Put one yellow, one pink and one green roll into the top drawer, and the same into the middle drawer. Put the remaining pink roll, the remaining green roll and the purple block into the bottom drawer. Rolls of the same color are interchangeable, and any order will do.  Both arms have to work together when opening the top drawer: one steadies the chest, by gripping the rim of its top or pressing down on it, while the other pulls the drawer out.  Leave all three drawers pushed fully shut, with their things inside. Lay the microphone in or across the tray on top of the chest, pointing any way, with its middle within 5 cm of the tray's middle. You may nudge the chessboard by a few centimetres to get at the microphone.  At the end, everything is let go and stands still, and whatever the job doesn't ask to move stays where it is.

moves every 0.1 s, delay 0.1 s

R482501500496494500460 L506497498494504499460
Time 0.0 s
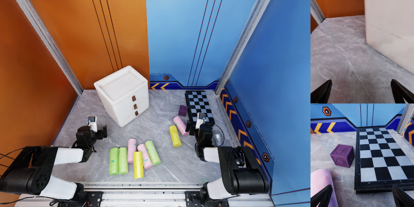C550 R563679362506536593600501493094 L408685359492544590599509505093

R463502500492488500460 L513494497487509498460
R439491504492481500475 L517468505487512498460
R425476509495476500500 L519445514490513498460
R420468511496475500500 L519435516491513498460
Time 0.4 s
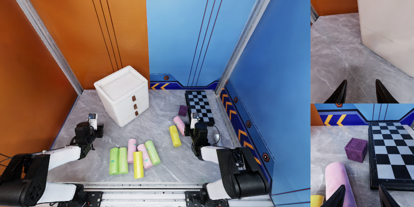C550 R551679362494543590600501506052 L411678361498550587600508498036

R421469510496475499500 L518438513490513498473
R422472508495475498500 L518443510488513498491
R423474506495475498500 L518443509488513497500
R423478506494475497500 L517440511489513497500
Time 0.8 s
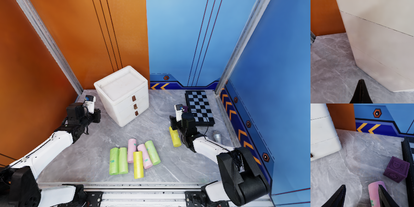C550 R525667367471543585595501532052 L416652370509551586599505487000

R422481505493475497500 L517442513489513498500
R424482505494475497500 L517454514489512498500
R425480505494475497500 L516462515490511499500
R432481504495478497500 L517477517492511499500
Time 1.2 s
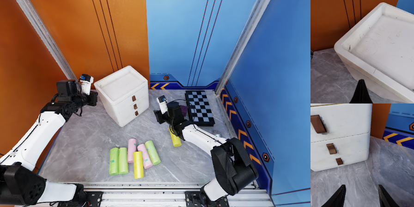C550 R500658370451546574584502554052 L420628378519552583597502477000

R437483503496479497500 L518485521494510499500
R449483505498485498500 L514498522496507499500
R458482509500490500500 L510504524498504500500
R475488507500494500500 L508505515
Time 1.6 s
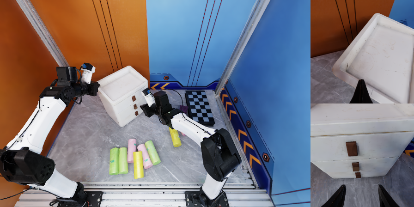C550 R481650374439547564573501568052 L423622386524555580596500471000

R486494503500496500500 L507501508
R494500499 L505495503
R495501499 L504493502
R495500499 L503493502
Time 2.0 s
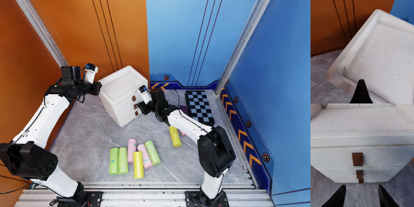C550 R478648375438547562571501570052 L424625388525557578596499470000

R495499500 L504493502
R495499500 L503494502
R496498500 L503496502
R497498499 L502500501
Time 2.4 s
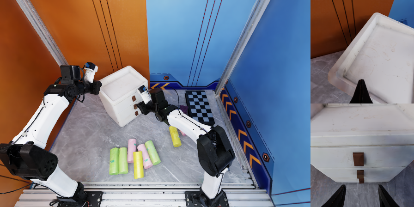C550 R477648375437547561570502571052 L424623388525555579595500470000

R498498499 L501502501
L501503501
L500502501
hold
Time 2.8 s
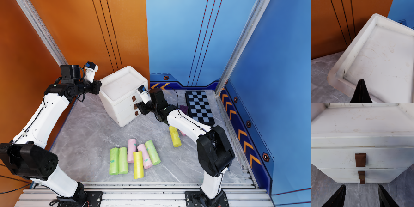C550 R476648375436547561570501572052 L425623389526555579595500469000

hold
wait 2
R493497510505503505494 L500502501503499500500
R486495520510505509494 L501506502505498500500
R480501525510505509500 L501515501505498500500
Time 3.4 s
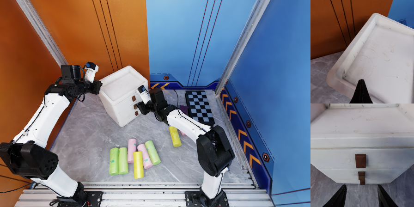C550 R475648376436545562570501572048 L425624389526555579595500469000

R478507526507505507500 L501518498504497500500
R481505521504502505500 L500515495503498500500
R483498515503500503500 L499521491499499500500
R490492509503499503500 L498521492497499500500
